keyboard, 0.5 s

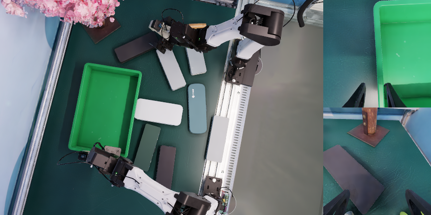R -26 1115 437, -76 53 38, 39 -10 91, 92. L -230 1099 -78, -45 89 9, 20 0 98, 34. Camera 1191, 0 99 11, 100 0 0

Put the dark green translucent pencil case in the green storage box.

L> d19 r5 w5 e15 l1
